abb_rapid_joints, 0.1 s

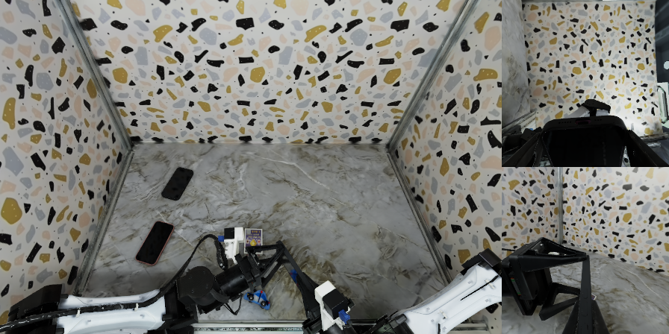R joints 117 54 34 13 87 2, 58 -55 302, 88 48 1, 48 -87 9, 9. L joints -73 54 19 41 -11 -88, 122 -8 277, 46 -88 12, -8 10 99, 75. Camera -138 62 889, 65 -1 -76, 0 -100 1
T_ROB_R: MoveAbsJ [117.1,54.2,34.4,13.1,87.4,2.2], vmax, fine, tool0;
T_ROB_R: g_MoveTo 8.7;
T_ROB_L: MoveAbsJ [-73.3,53.9,19.3,41.3,-11.4,-87.8], vmax, fine, tool0;
T_ROB_L: g_MoveTo 74.5;

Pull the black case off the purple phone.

T_ROB_R: MoveAbsJ [116.9,54.2,34.8,12.7,87.8,2.2], vmax, fine, tool0;
T_ROB_R: g_MoveTo 5.9;
T_ROB_L: g_MoveTo 64.1;
